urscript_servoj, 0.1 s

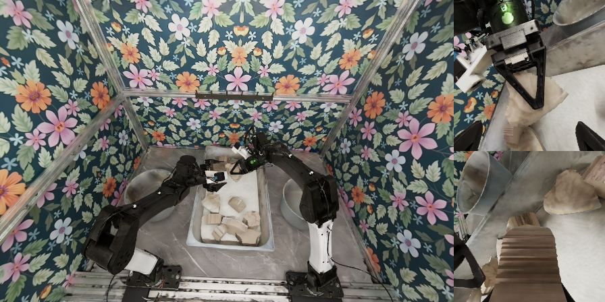R joints 26 120 109 -53 -42 -4, 397 7 187, -2 74 -67, 64 -51 -58, 37. L joints -20 83 48 15 35 57, 359 65 223, 50 -81 -31, -71 -18 -68, 91. Camera -118 34 865, 69 2 -72, 4 -100 1
servoj([0.4456, 2.1014, 1.9096, -0.9222, -0.7326, -0.0720]) # right
rq_move(153) # right
servoj([-0.3466, 1.4545, 0.8377, 0.2586, 0.6094, 0.9988]) # left
rq_move(4) # left

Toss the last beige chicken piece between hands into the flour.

servoj([0.4428, 2.0516, 1.8847, -0.8638, -0.7850, -0.0917]) # right
rq_move(155) # right
servoj([-0.3643, 1.4690, 0.8215, 0.3405, 0.5862, 1.0101]) # left
rq_move(0) # left
